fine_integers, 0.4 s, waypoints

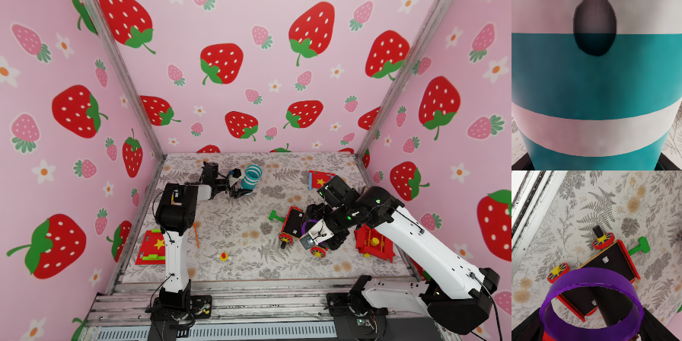R 165 -144 236, 18 27 -94, 80 52 31, 81. L 471 79 97, 22 -95 -22, -96 -18 -19, 73. Camera -132 66 863, 67 -2 -74, -2 -100 1
16535,-14436,23630,14352,27075,5166,8104,47132,7938,9705,14574,-14190,13685,7325

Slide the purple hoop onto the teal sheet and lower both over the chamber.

17549,-14825,27564,17774,25265,6479,7022,46229,1155,11072,13855,-16241,13225,6846
